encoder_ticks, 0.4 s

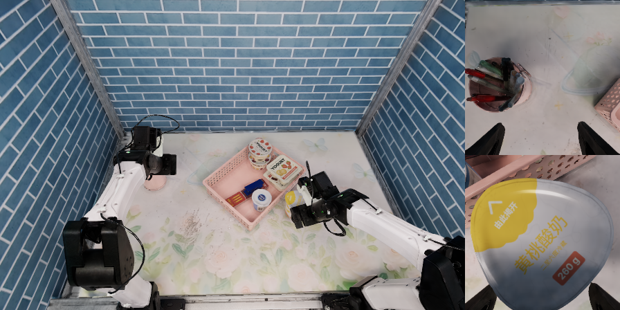R joints 26 76 48 -40 3 8, 267 -194 88, 34 9 -94, 27 -96 1, 90. L joints 0 91 75 -39 0 0, 417 303 181, 57 -1 -82, -1 -100 0, 77. Camera -115 77 874, 64 -2 -77, -2 -100 1
2342,2918,2594,1590,2087,2140,90,2053,3083,2906,1603,2051,2051,77

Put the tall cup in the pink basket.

2334,2969,2639,1613,2080,2125,90,2053,3083,2905,1603,2051,2051,78
